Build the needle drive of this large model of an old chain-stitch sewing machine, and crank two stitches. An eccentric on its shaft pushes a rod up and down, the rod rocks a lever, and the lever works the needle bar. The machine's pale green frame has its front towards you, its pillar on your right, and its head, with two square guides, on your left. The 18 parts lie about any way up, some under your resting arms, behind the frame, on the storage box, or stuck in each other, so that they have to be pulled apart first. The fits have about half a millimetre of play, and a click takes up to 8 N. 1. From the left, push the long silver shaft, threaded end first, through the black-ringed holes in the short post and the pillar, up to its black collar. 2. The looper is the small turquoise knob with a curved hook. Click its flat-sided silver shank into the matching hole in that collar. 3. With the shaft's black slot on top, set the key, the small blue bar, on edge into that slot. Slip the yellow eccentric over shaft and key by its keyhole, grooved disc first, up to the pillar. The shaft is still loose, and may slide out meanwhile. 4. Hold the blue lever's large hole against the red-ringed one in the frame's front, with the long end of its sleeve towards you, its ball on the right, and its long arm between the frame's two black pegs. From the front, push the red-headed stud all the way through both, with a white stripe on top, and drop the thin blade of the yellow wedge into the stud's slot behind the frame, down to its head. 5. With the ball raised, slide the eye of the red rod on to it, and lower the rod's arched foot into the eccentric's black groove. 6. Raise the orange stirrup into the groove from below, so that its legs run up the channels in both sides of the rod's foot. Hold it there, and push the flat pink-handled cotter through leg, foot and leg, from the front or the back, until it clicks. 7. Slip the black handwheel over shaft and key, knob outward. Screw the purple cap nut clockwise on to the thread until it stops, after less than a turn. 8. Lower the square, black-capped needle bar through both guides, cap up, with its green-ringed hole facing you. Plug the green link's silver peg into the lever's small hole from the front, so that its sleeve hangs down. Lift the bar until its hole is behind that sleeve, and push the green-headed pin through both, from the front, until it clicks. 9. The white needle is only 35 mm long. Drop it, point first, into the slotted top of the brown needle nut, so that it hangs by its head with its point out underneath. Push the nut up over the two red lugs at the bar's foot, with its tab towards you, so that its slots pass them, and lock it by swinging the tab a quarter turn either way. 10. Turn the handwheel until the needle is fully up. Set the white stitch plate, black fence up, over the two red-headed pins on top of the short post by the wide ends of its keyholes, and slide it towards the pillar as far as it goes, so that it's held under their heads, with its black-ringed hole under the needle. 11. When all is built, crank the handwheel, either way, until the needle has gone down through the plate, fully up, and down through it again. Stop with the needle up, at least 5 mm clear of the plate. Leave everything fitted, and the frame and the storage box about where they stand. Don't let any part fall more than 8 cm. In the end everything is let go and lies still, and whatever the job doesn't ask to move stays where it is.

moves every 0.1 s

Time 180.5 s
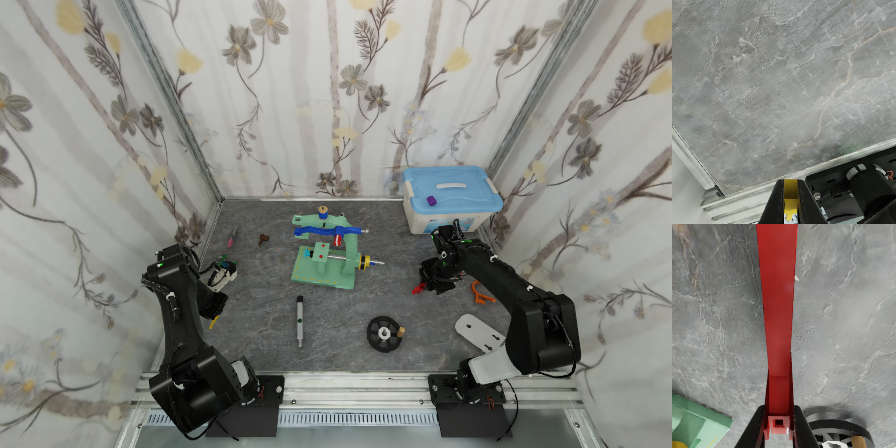C551 R570704350482598510537516409018 L420686323508599509592496462010

R496481525517491494490 L528463504512498492492
R496480526517491494490 L530464505512498492492
R495479526518490493490 L533464506512498491492
R493477528520489493490 L537459508514498490492
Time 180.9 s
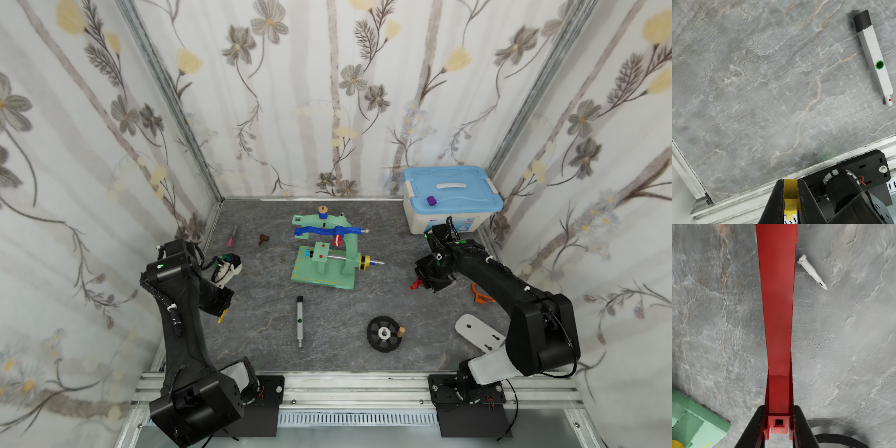C551 R568703353487598517546521414018 L429677324514597518592494462010

R495478526518491495490 L529465507513497492492
R494476526518491494490 L530466507513496491492
R493475526519491493490 L533466509513496491492
R490474526521490492490 L538461512515496490492
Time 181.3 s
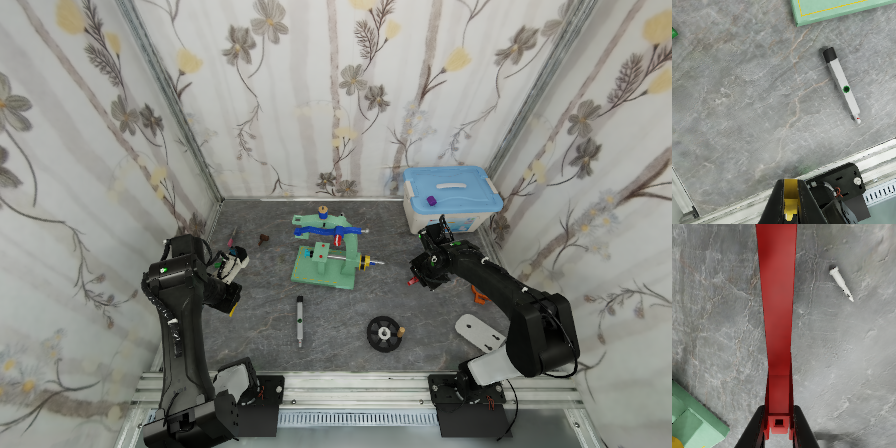C551 R565702357491596525555525421018 L437669325520594528592492462010

R493474525519492494490 L530465511514496492492
R494473525519492494490 L529466512514494491492
R493474524519492493490 L531465515514493491492
R490473524520490492490 L537461519517494490492
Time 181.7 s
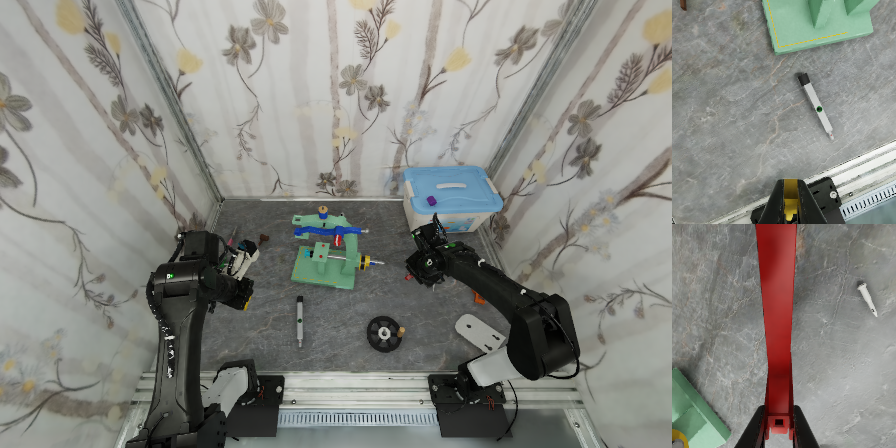C551 R563700360495594534563529428018 L448662326526590535592489462010

R492474522518492494490 L527464518516494492492
R493474522519493494490 L525464520517491492492
R493473521520493493490 L526463523517490492492
R490472521521492492490 L534459525519491491492
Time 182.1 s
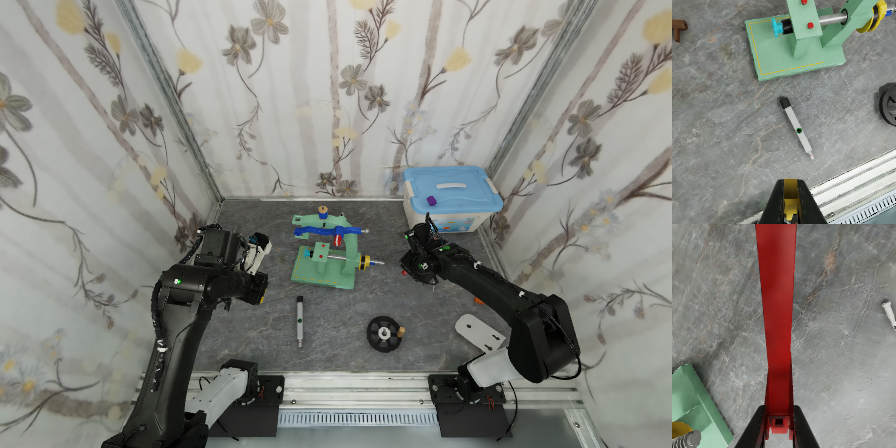C551 R559698363498590543571532437018 L458656329530585543592487462010

R493475518518493493490 L524462523518491492492
R493475519518494493490 L523461527519489491492
R493475518519494492490 L525460529519488491492
R490474518520493491490 L533456532521490490492
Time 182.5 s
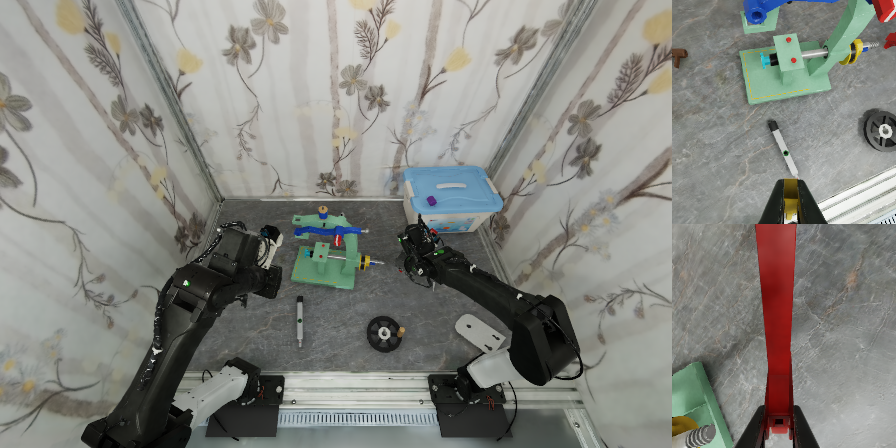C551 R556696365502585552578532446018 L467651332532579552592487464010

R493475517518494493490 L526459529519490490492
R494473517518495494490 L524459532519489489492
R494473516518496494490 L526458534520489489492
R491473515518495494490 L532454537522490488492
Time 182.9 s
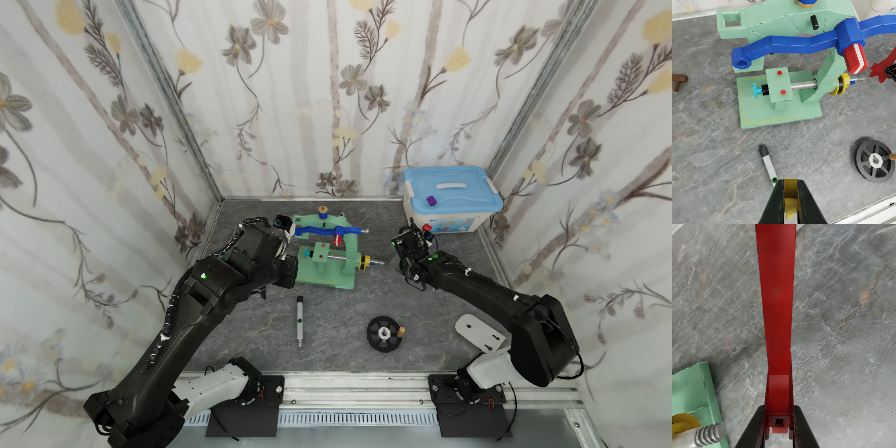C551 R554695366504580560583530454018 L475647339531573561594487468009

R492474514516496496490 L526458532520491489492
R492473514518497495490 L524458534520490488492
R491473513519497494490 L525457537521490488492
R491474512518497494490 L525458534520492488492
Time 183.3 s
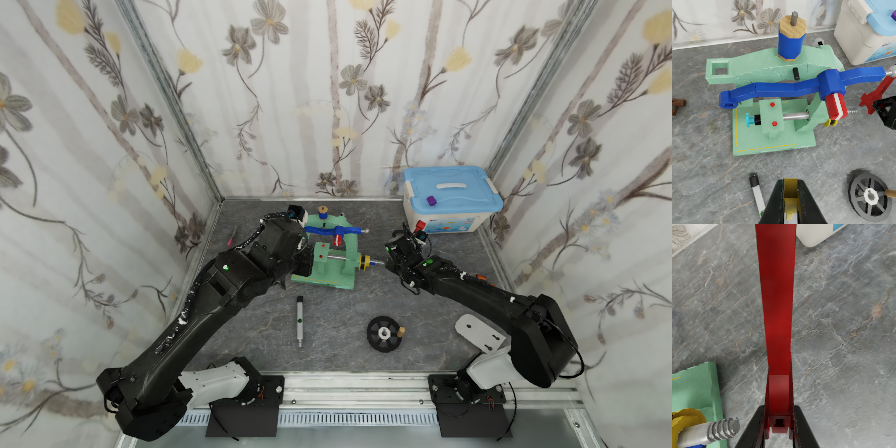C551 R550694367506575566588528461018 L483644347530565570595487472009

R490472511519496494490 L525460537520492488492
R489471511520496493490 L523459538520492488492
R488473509520496493490 L522461537520492488492
R488472508520497493490 L521463535519493489492
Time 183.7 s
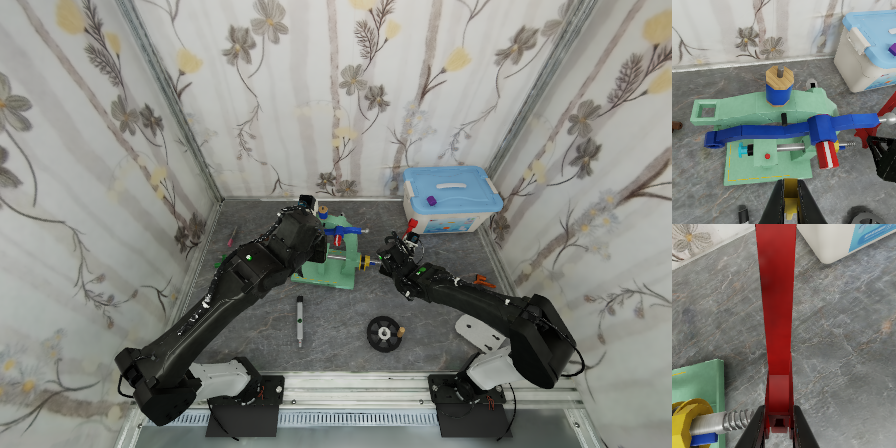C551 R546693367507567574592524470018 L489642356527557577596487476010

R489472508520498494490 L518463532519494489492
R490473507520499494490 L516465531518494489492
R491475506519499495490 L515468529517494490492
R493477505518500495490 L514472528516495491492
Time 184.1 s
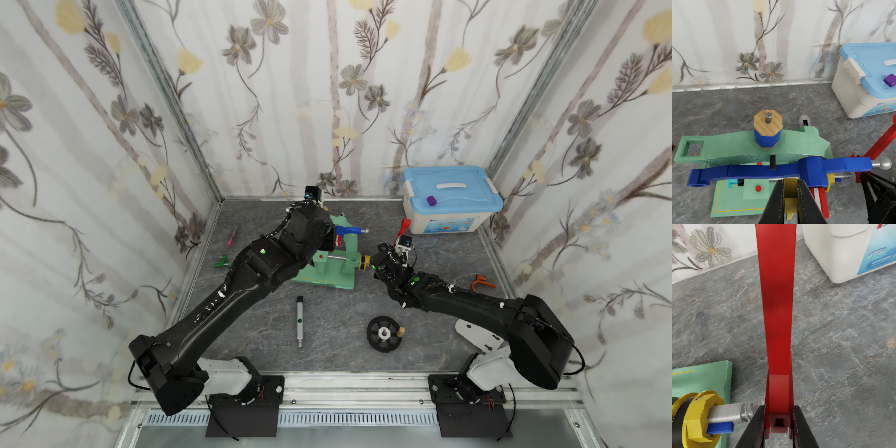C551 R543691365508557581595519477018 L494639364526548583596485479010

R494478505517500496490 L512475525515495492492
R494478504516500496490 L511476523514495493492
R493479504515500497490 L511476522514496493492
R493480503515500497490 L511476522513496494492
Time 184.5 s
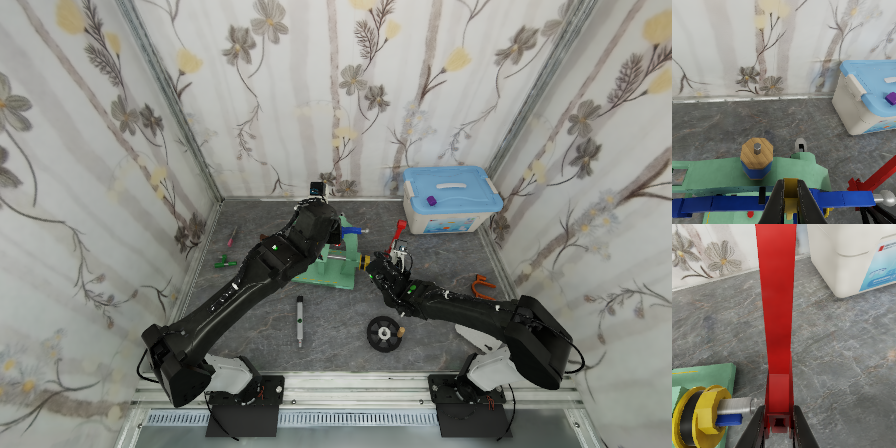C551 R540690364509549587597515481018 L497639370524543587597484481010

R493481503515501497490 L511476522513496494492
R494483503514501496490 L511476522513496494492
R494483503513502497490 L510475521514496494492
R495483503512502497490 L510474522515496493492
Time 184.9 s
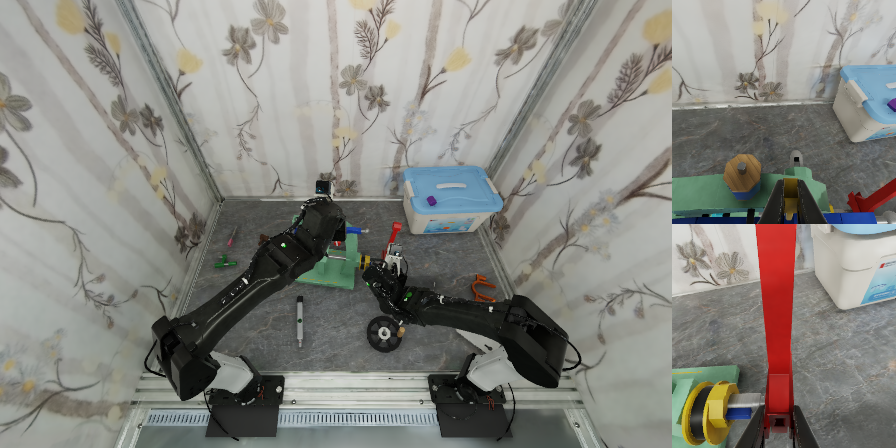C551 R538690363510542590598511484018 L499640373523541588597486481010

R495483503512502498490 L511475527516495492492
R495484503512502498490 L513476532517494491492
R495485502511502498490 L512480533517493490492
R495485502511502498490 L511483532517493490492
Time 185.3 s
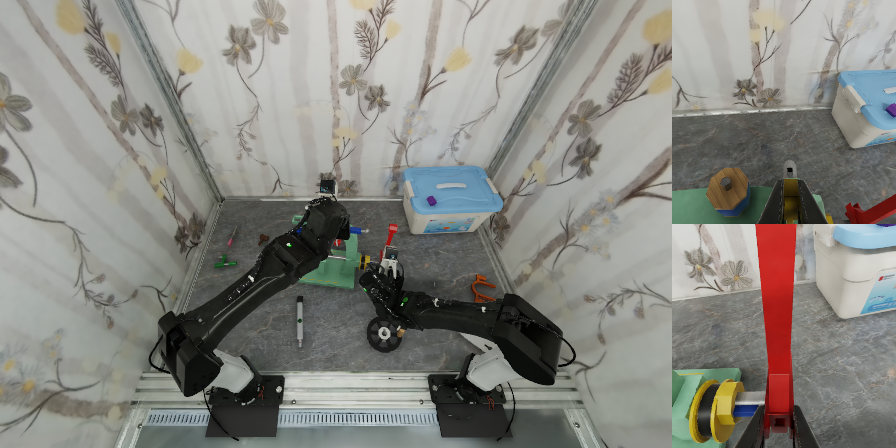C551 R536690362511536593599507486018 L502639376523536590597485481010

R495485502511502499490 L506486526515493491491
R496485502511502499490 L502490520512494493492
R496485502511502499490 L498492510508496496492
R495485502511502499490 L497495507506497497492
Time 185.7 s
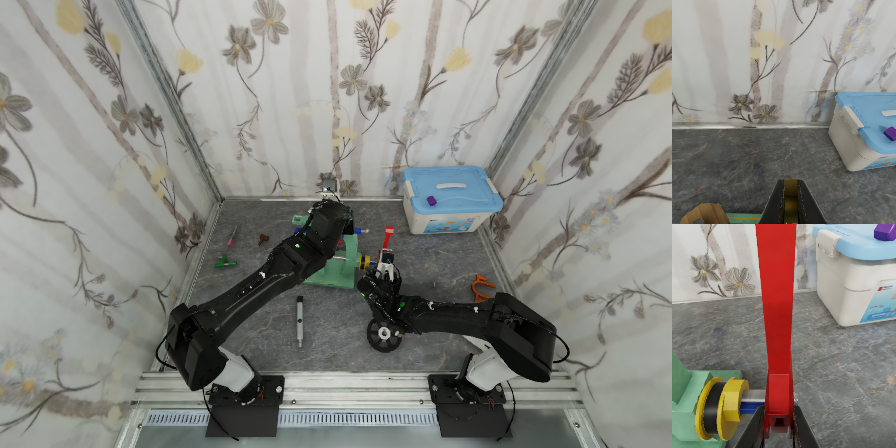C551 R535690361511530595599503487018 L504639380522527594597481482009

R494484502511503498490 L497497506505497498492
R493485501512503498490 L496500505504497499492
R492485502512503498490 L496500504503497500492
R492484503512503498490 L495500503502498500492
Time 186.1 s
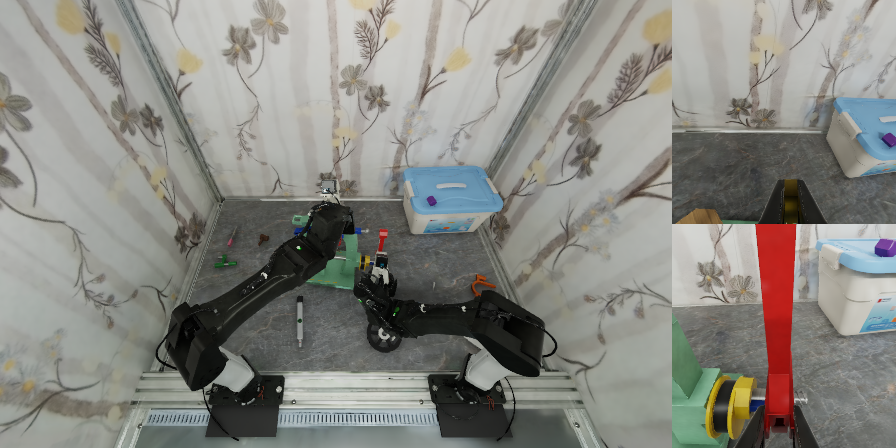C551 R532690361512524596599498488018 L504639381522524594596480482010

R492483504511503500490 L495499503
R491483504509503502490 L495499502
R493483504507503503490 L496499502
R492483504506503504490 L496499502
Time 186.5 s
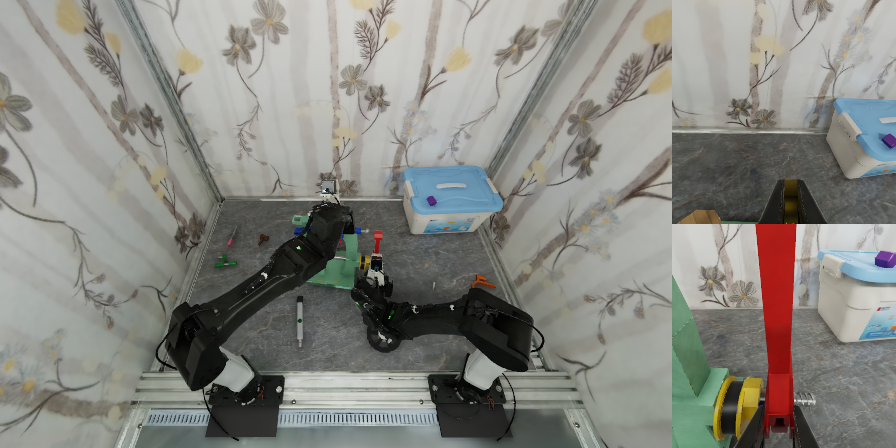C551 R530691361513520597599495487018 L504639381522524595596479483010

R490482505505502505490 L496499502
R489481506505502505490 L496500502
R491482505505502505490 L497500501
R494485504505502504490 L498500500
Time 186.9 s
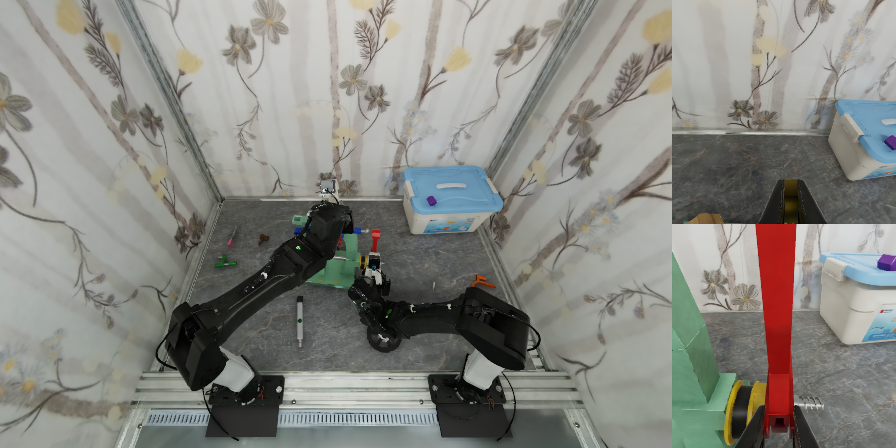C551 R528690362513519597599496487018 L503639382521523595597480483010

R496486503504502504490
R496485504504502504490
R496484504504502505490
R496484504504502505490
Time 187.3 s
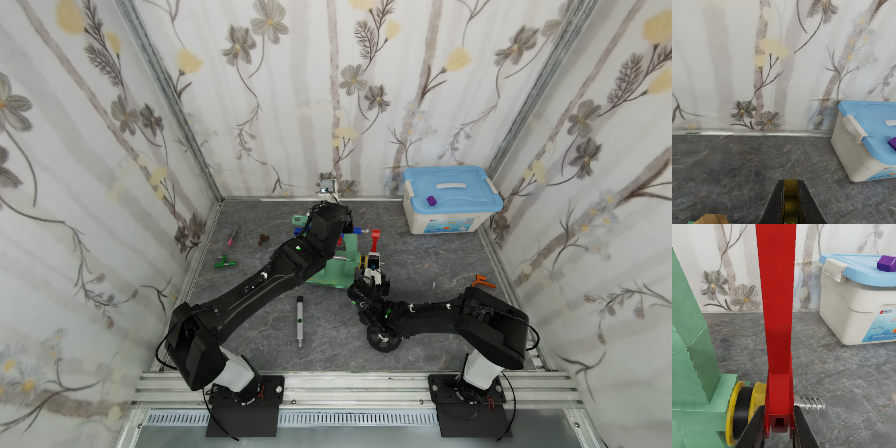C551 R528689362514518597599496487018 L503639382520523595597481484010

R497486503504502504490
R499491502503501503490
R500495501
R499497500
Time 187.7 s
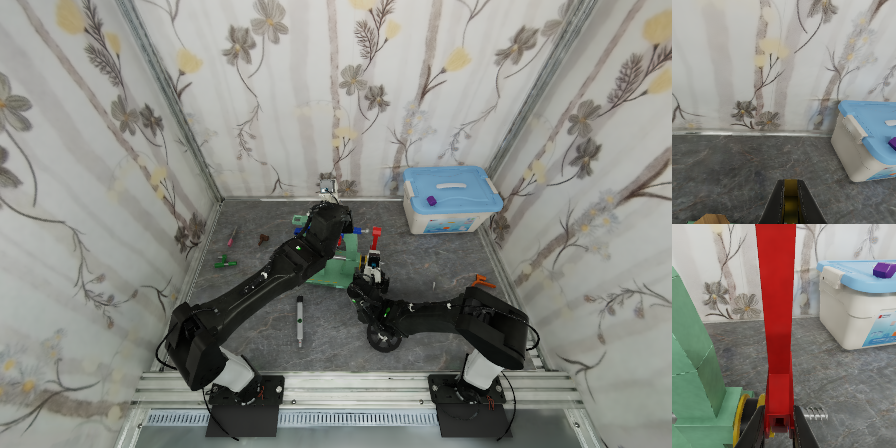C551 R527686362515516598599499485018 L503639382520523595597481484010

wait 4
L501496500
L501493500
L501486501503500499492
L502480503506500498492
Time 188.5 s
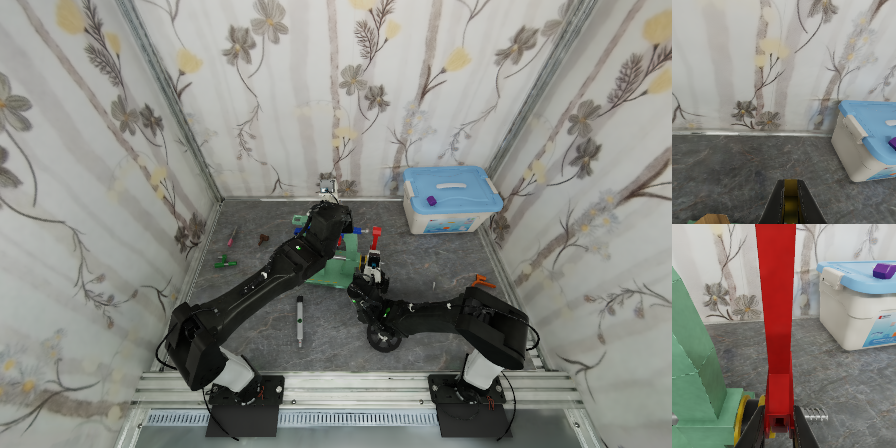C551 R527686362515515598599500485018 L503639382520523595597481484010

L501483505509499498492
L500485507511499497492
L500488508511499496492
L501491507510499496492
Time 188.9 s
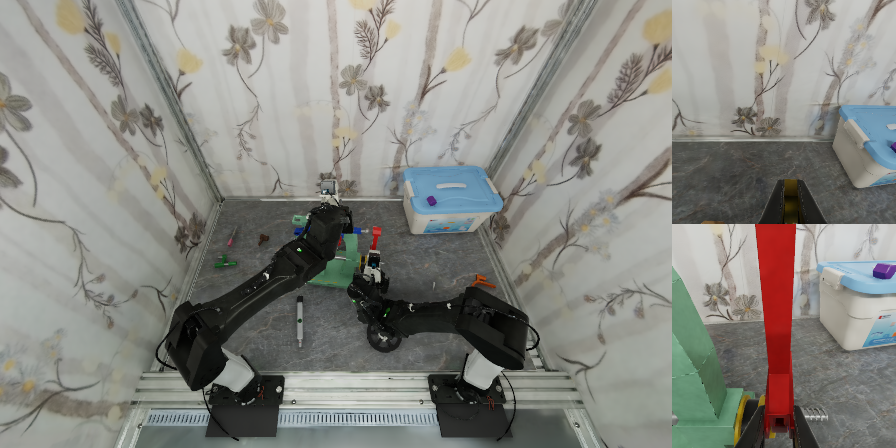C551 R527686362515515598599500485018 L503639383520519596597482484010

L500491506508499497492
L500494505506499497492
L499497504504499498492
L499498504503499498492
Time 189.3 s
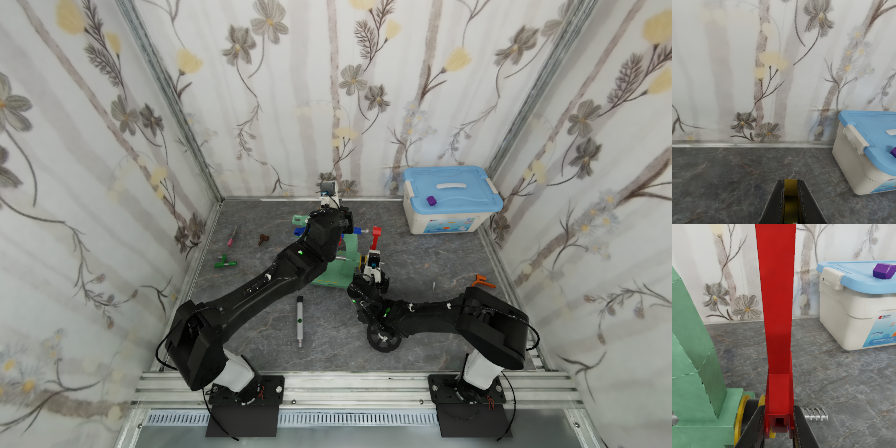C551 R527686362515515598599500485018 L503639383519515597597482483010

L500498504
L500498503
L500497503
L500497503
L500497503
L500497503
L500497503
L500497503
L500497503
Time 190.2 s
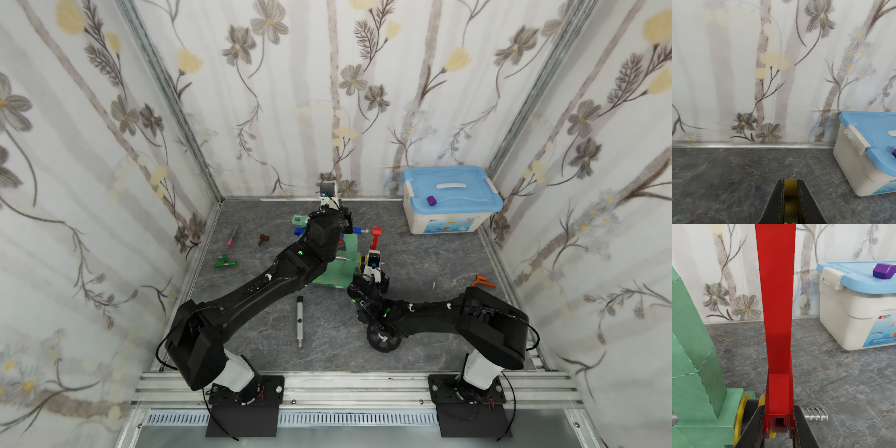C551 R527686362515515598599500485018 L503640384519515597597482484010

L501497502
L501494501
L500492501503500498492
L500493500
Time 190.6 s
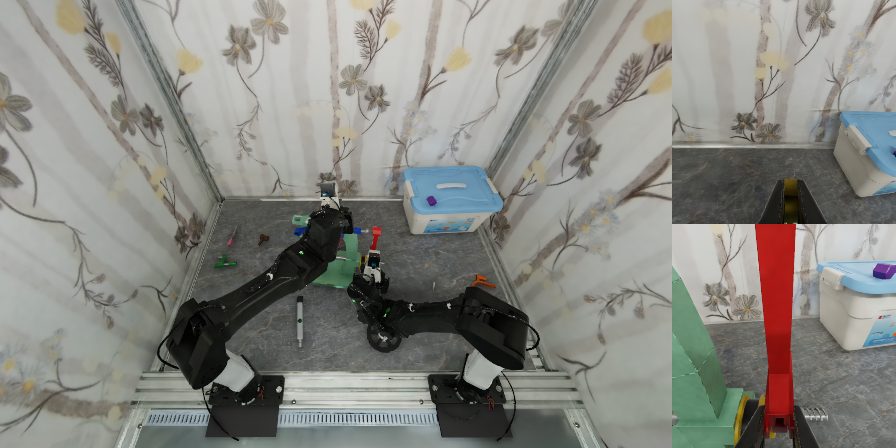C551 R527686362515515598599500485018 L503640384519514597597482484010

L500495500
L500497500
hold
hold
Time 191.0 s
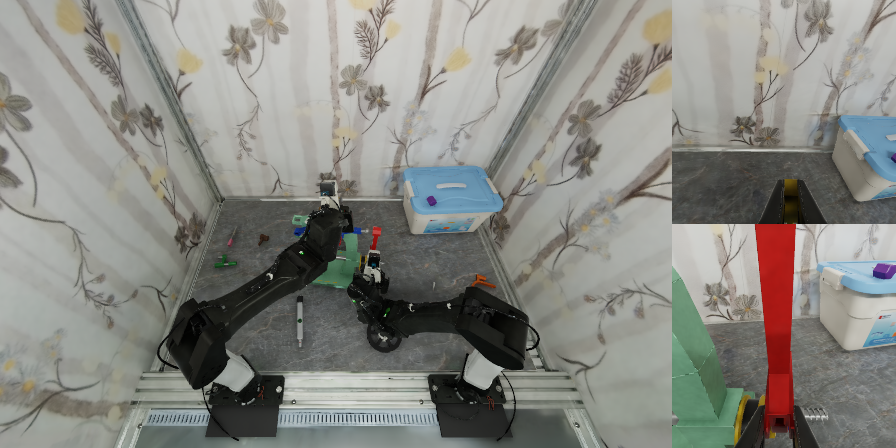C551 R527686362514515598599500485018 L503639384519513597597481483010

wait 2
L500503499
L500506498499500500492
L500506499
L500502499
hold
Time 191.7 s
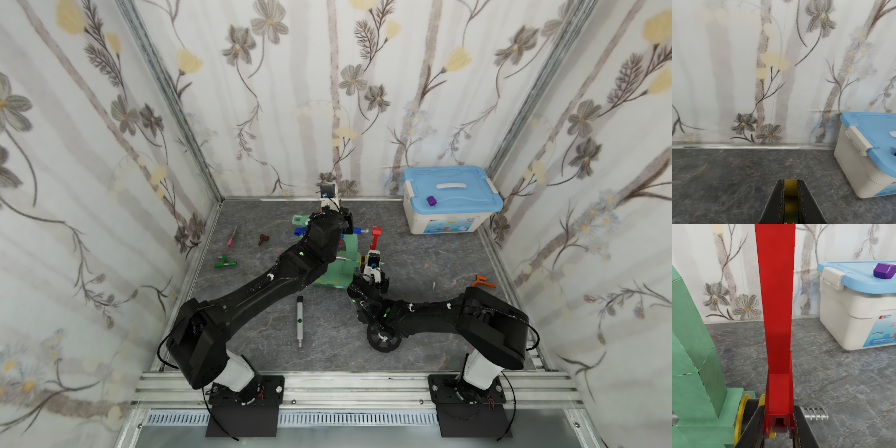C551 R527686362514515598599500485018 L503641384519514597597482484010

L501498499
L501498499
L501498499
L501498499
L501498499
L501498499
L501498499
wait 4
L500498499
L500497499
L500497499
L500497499
L499497500
L499497500
L500497500
L500497499
L500497499
L500497500
L500497500
L499498500
hold
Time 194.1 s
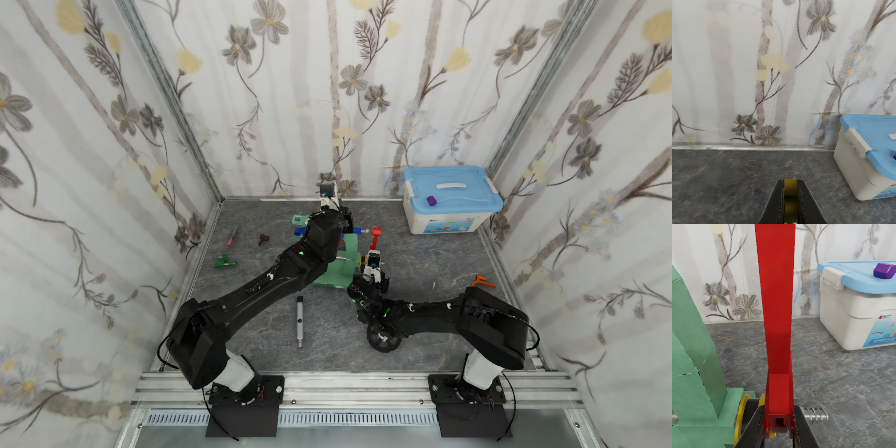C551 R527686362514515598599500485018 L502640384518513597597481484010

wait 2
L501502498
L501504498
L501505499
L500505499
L500505499
L501506499
L500506499
L501506500
L500506500
L500505500
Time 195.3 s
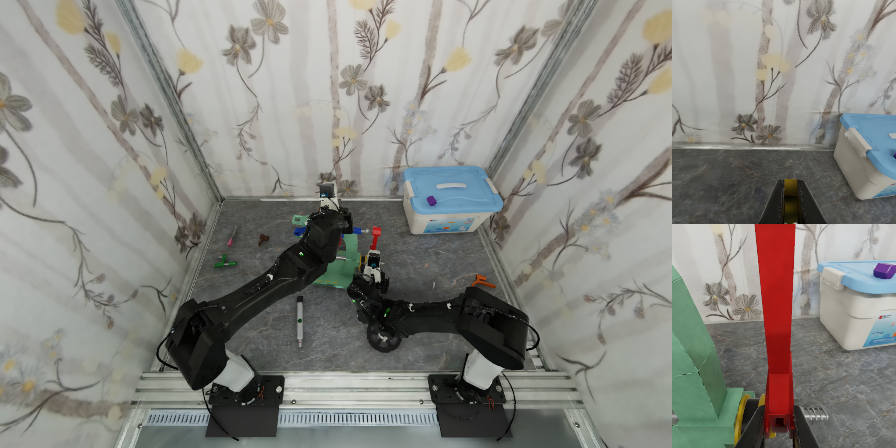C551 R527686362514515598599500485018 L502640384518514597597482484010

L501503500
hold
hold
hold
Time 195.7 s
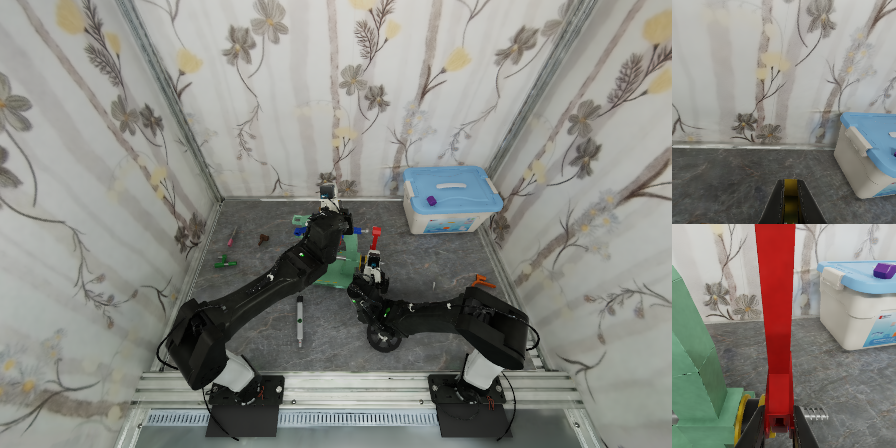C551 R527686362514515598599500485018 L502641384518513597597482484010

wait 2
L500502500
L500503500
L500503500
L500504500
L500503500
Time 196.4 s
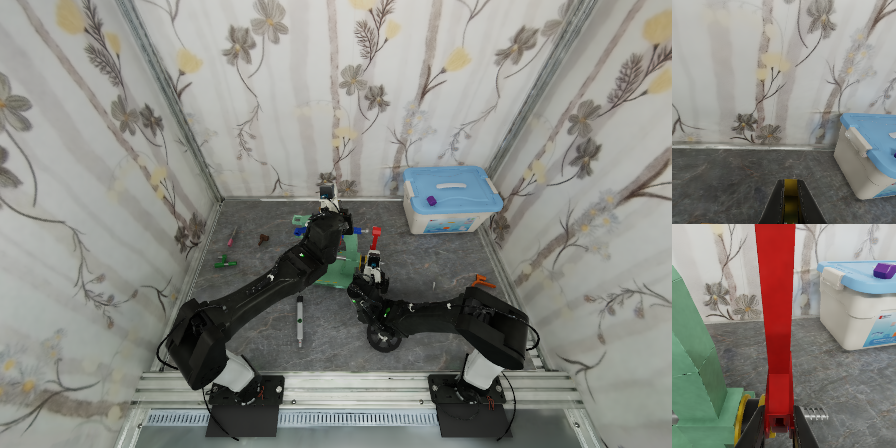C551 R527686362514515598599500485018 L502641384518513597597481484010

L500503500
L500503500
L501503500
L500502500
L500502500
L500503500
L500502500
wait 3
L501503499
L501504499
L501504499
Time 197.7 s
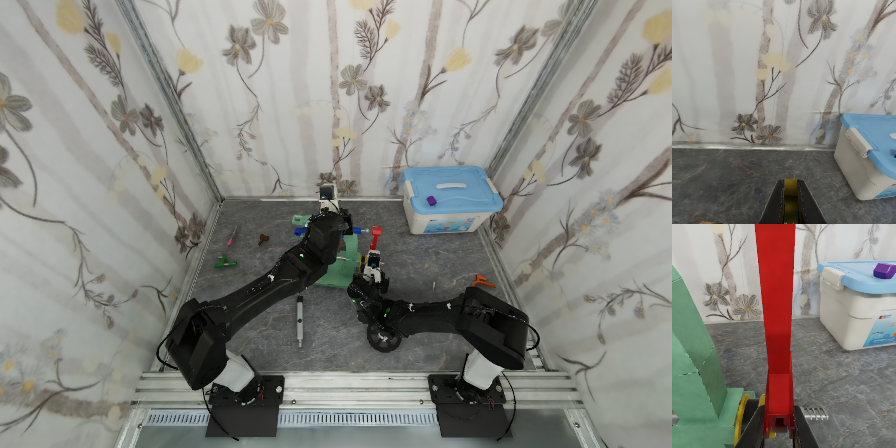C551 R527686362514515598599500485018 L502641384518513598597481484010

L501504499
L501504499
L501504499
L501504499
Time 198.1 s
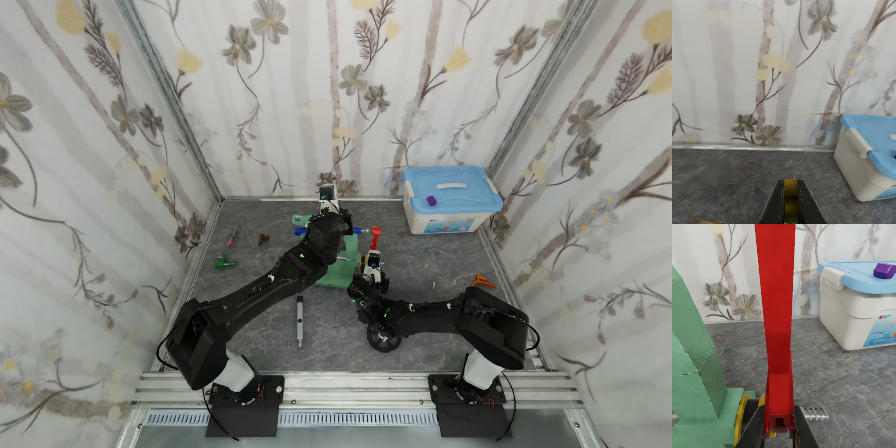C551 R527686362514515598599500485018 L502641384518512598597481485010

L501504499
L501504500
L501504500
L501504500
L501504500
L501504500
L501504500
L500504500
L499499501
L499494501
L499494501
L499494502
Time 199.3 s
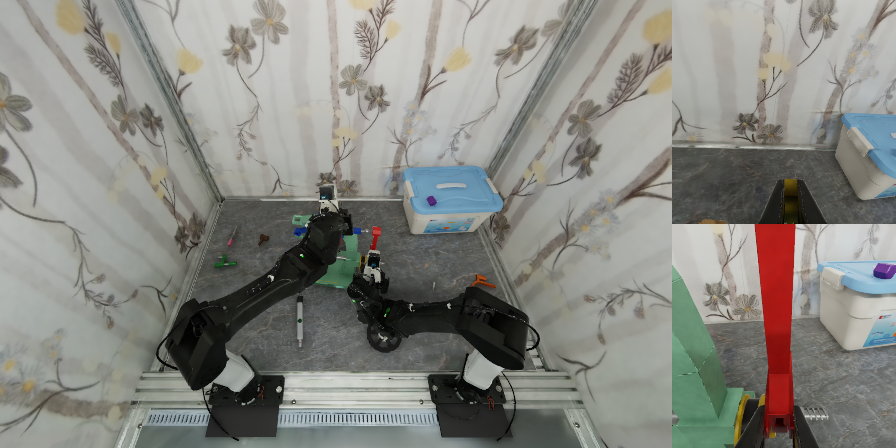C551 R527686362514515598599500485018 L502641384518513598597482485010

L499494502
L500493502
L499491502
L499491502
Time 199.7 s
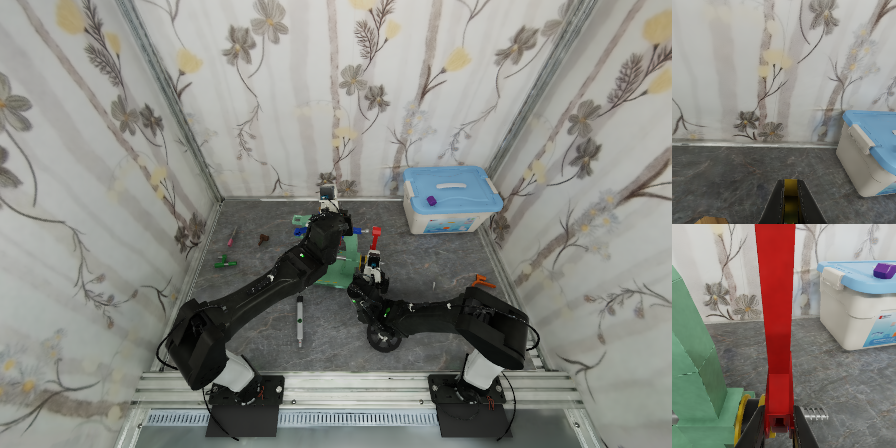C551 R527686362514515598599500485018 L502642384518515597597482485010

L500491502
L500491502
L500492501
L500492501
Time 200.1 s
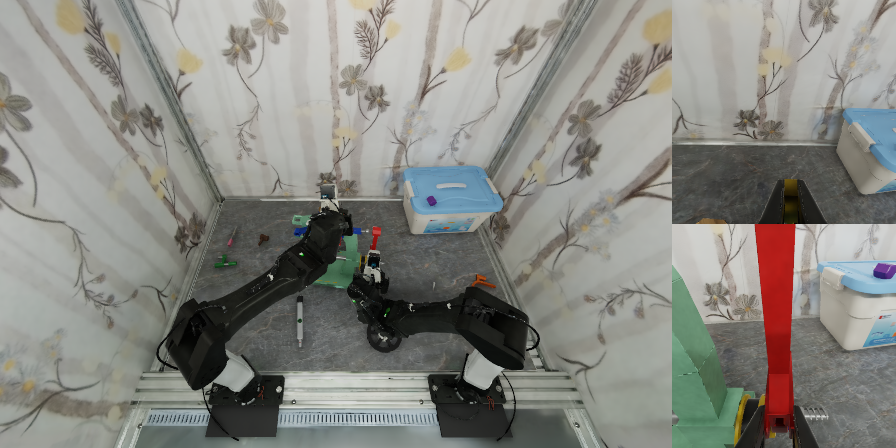C551 R527686362514515598599500486018 L502642384518516597597483485010

L501492501
L500492501
L500493501
L500493501
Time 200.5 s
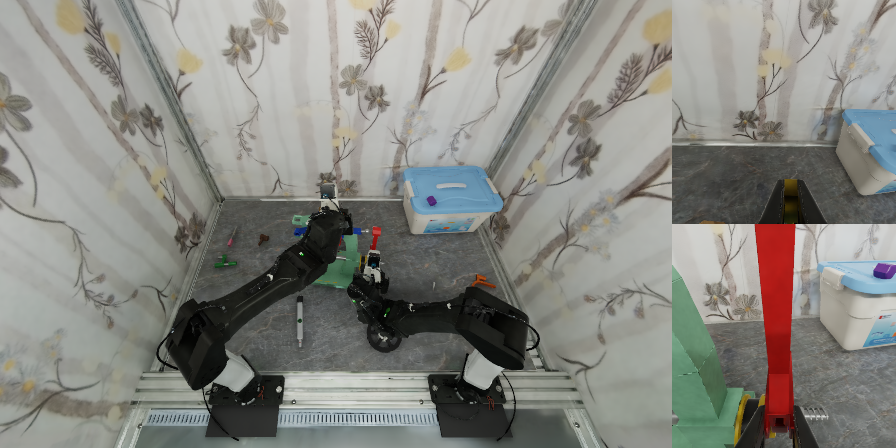C551 R527686362514515598599500486018 L502641384518515597597483485010

L501494501
L501495500
L501496500
hold
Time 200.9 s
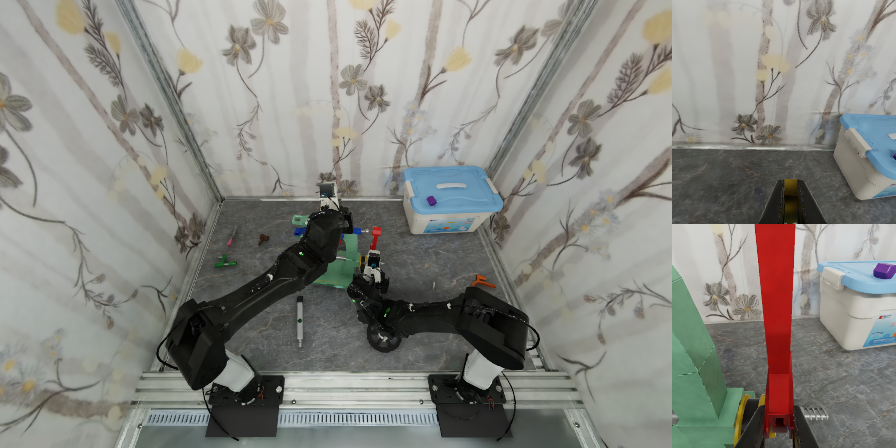C551 R527686362514515598599500486018 L502639384518513597597481484010

hold
L499502500
L499503500
L499503500
L500503500
L500503500
L500503500
L500503500
L500503500
L498503500499500497492
L497503500498500494492
L494504500498500487492
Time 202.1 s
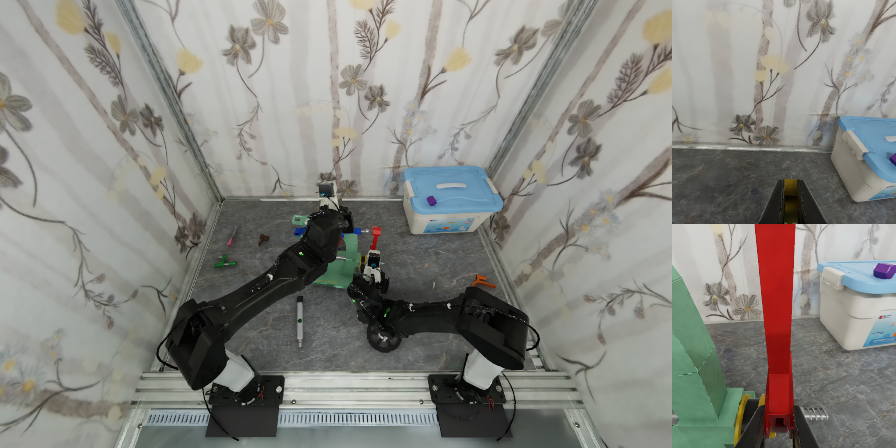C551 R527686362514515598599500486018 L503639384519513597596478484009

L491505501497500482492
L488506501497500481492
L487501500498500480492
L489502499498500482492
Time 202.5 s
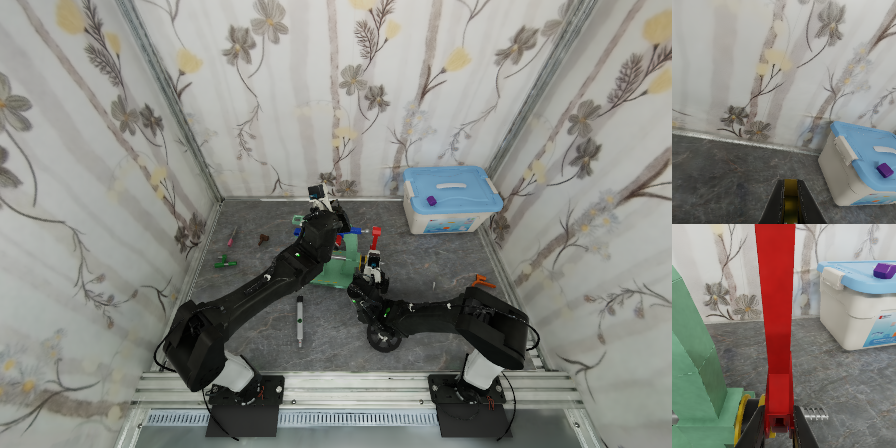C551 R527686362514515598599500486018 L500641385521513597591462486009

L491501499498500483492
L491502499498500485492
L491503499498499489492
L490503500498499494492
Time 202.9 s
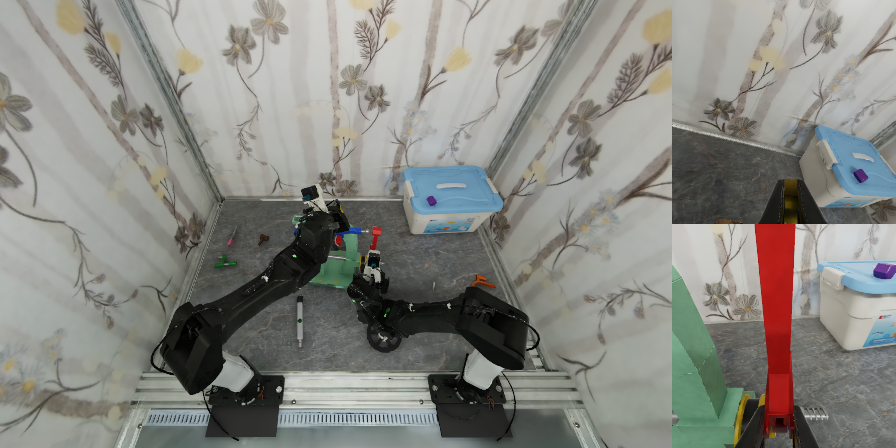C551 R527686362514515598599500486018 L500641384525510596585449484010

L489504500499498497492
L489504500499497499492
L489505500499497500492
L489505501499497500492
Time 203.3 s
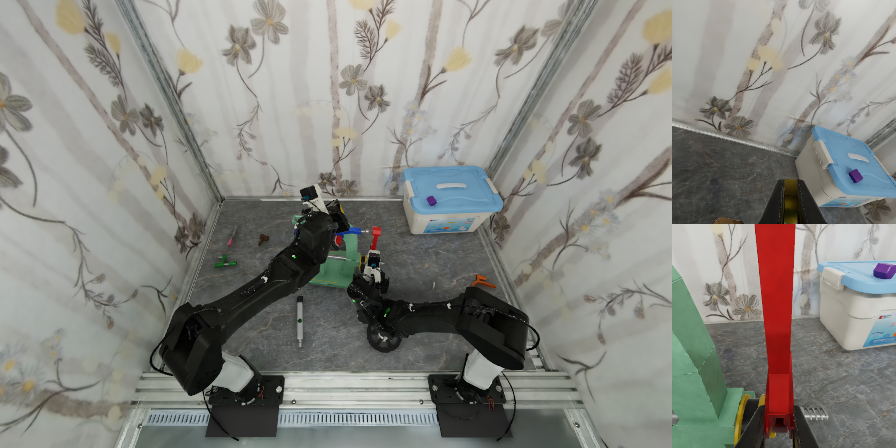C551 R527686362514515598599500486018 L500640384526510596583447483010

L489505501499497500492
L490505502498497501492
L491505503498496501492
L491506503498496502492
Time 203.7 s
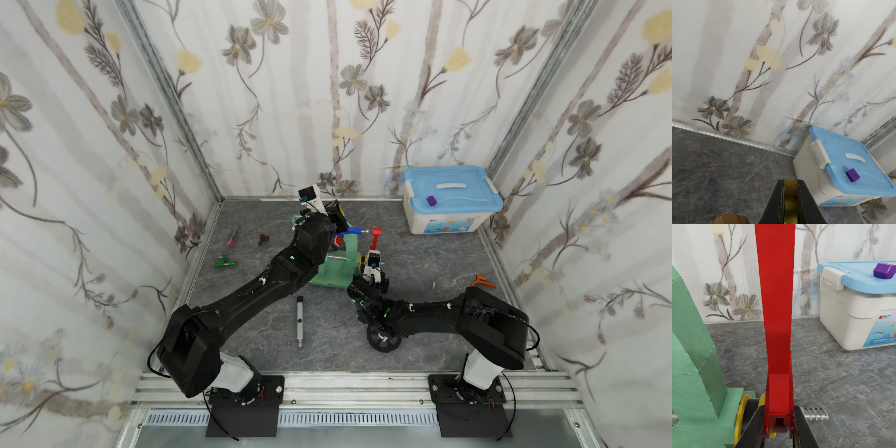C551 R527686362514515598599500486018 L500640384527509596583446482009

L492506503498496502492
L492506503498496502492
L492506503498496502492
L492505503498496502492
L492505503498496502492
L492505503498496502492
L492506503498496502492
L492505503498496502492
L492505503498496502492
L493505503498497499492
L493504502498497496492
L490506503498497495492
L488508504497496495492
L486510505497495495492
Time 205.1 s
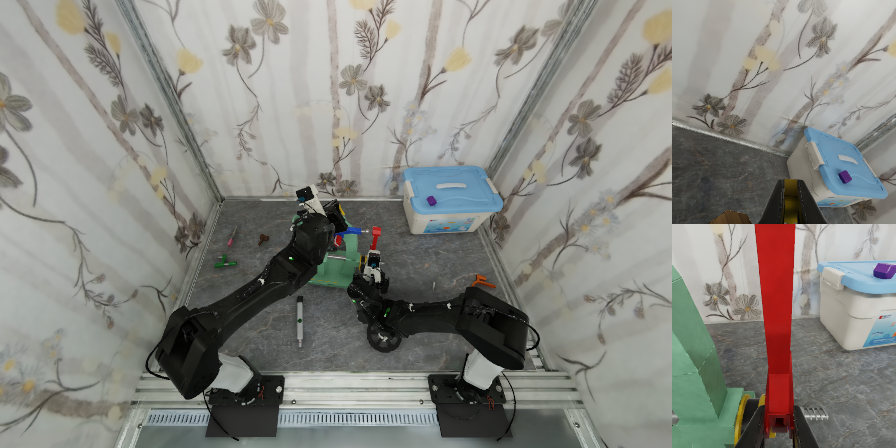C551 R527686362514515598599500486018 L500639383528508596579442482009

L486511506497494497492
L487512506497494499492
L487513506497494501492
L487513506496494502492
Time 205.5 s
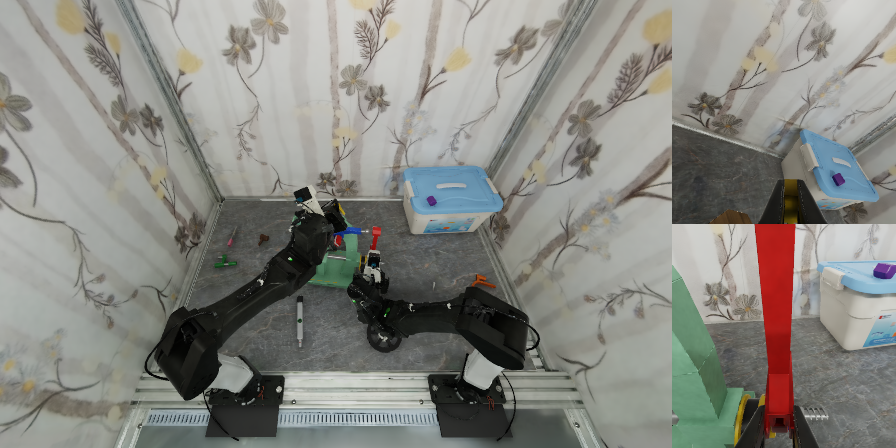C551 R527686362514515598599500486018 L499639383528506596577439481010

L488514506496494503492
L488514506496494503492
L488514506496494503492
L488514506496494503492
L488514506496494503492
L488514506496494503492
L488514506496494503492
L488514506496494504492
L488514506496494504492
L491512505497496503492
L493509504498497502492
L491511505497496502492
L490514506497495503492
L488516507496494503492
L488516507496494503492
L488516507496494503492
L488516507496494504492
L488516507496494504492
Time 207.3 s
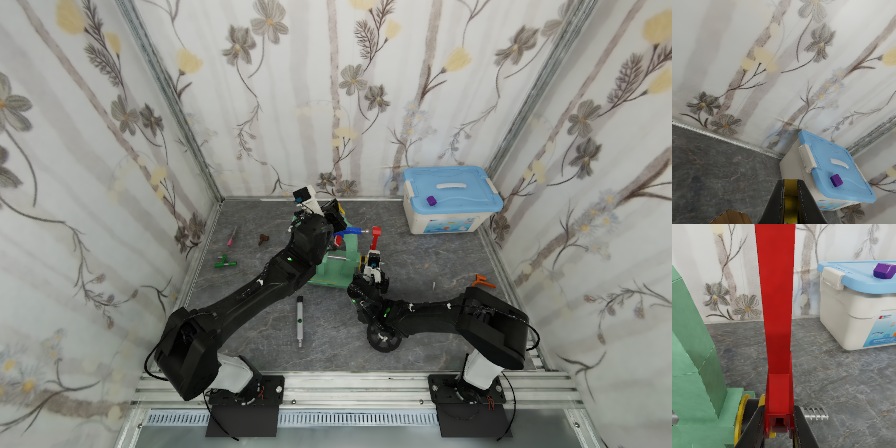C551 R527686362514515598599500486018 L499638383528506596576437481009

L488516507496494504492
L488516507496494504492
L488516507496494504492
L488516507496494504492
L488516507496494504492
L488516507496494504492
L488516507496494504492
L488516507496494504492
L488516507496494504492
L488516507496494504492
L500500500500500500492
hold
hold
hold
hold
hold
hold
L500500500
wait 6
L498504501
L497507502
L496509502
L495511503
L494514504
L493517505
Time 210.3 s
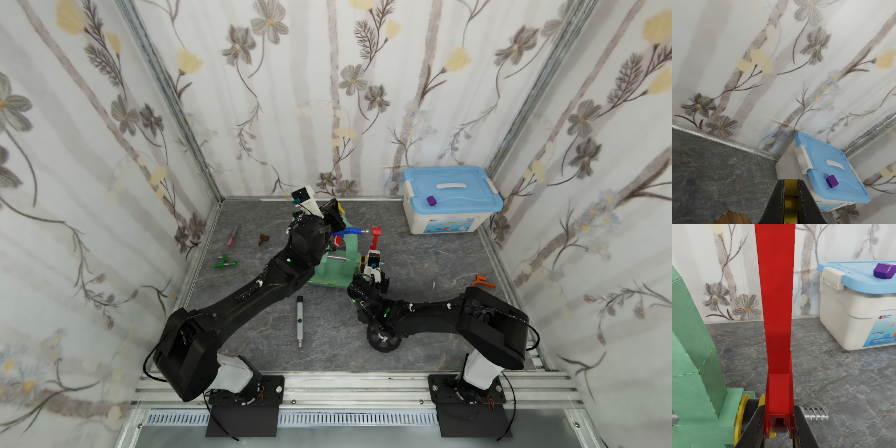C551 R527686362514515598599500486018 L499638383530503595574436479009

L493518505
L493518505497498502492
L493519505497497503492
L493519505496497503492
